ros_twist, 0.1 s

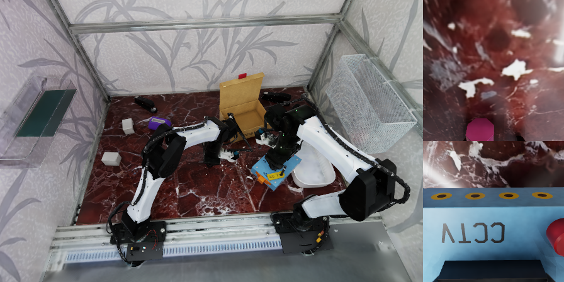R 183 -227 159, 0 -1 -100, 64 -77 1, 64. L 277 28 15, 1 18 -98, -100 4 -1, 30. Camera -199 32 872, 57 -2 -82, -6 -100 -2

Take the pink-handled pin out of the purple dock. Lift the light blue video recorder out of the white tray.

right_twist: {linear: {x: 0.000, y: 0.000, z: 0.000}, angular: {x: 0.00, y: 0.00, z: 0.00}}
right_gripper: {position: 0.022}
left_twist: {linear: {x: -0.011, y: -0.010, z: 0.088}, angular: {x: 0.02, y: 0.01, z: 0.04}}
left_gripper: {position: 0.031}
